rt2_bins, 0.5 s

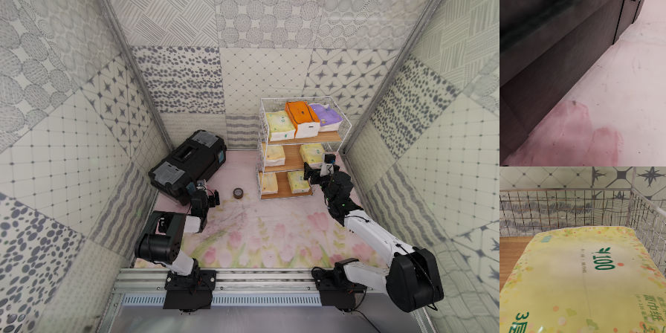R 402 -227 274, 99 11 -11, 11 -99 0, 93. L 378 289 62, 88 7 -47, 9 -100 3, 93. Camera -119 76 892, 63 -1 -77, 0 -100 1

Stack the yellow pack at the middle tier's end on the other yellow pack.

0 128 128 128 128 128 128 0 128 128 128 128 128 128 0
